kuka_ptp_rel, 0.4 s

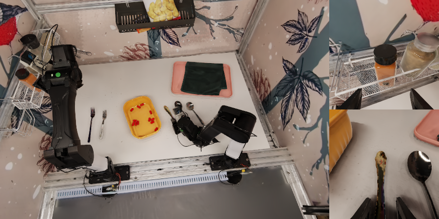R joints 54 100 20 45 26 16, 265 -58 15, 77 36 -52, 42 -91 0, 33. L joints 4 84 103 -63 -60 -41, 314 470 401, 29 89 -34, 95 -31 0, 62. Camera -170 25 945, 47 -3 -88, -10 -99 -2

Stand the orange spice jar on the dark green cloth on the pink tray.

R: PTP_REL {A1 -0.65, A2 -14.14, A3 2.17, A4 -16.49, A5 -0.60, A6 -0.28}
R: GRIP(33.7)
L: PTP_REL {A1 6.92, A2 0.11, A3 -3.61, A4 10.62, A5 5.18, A6 8.13}
L: GRIP(66.2)
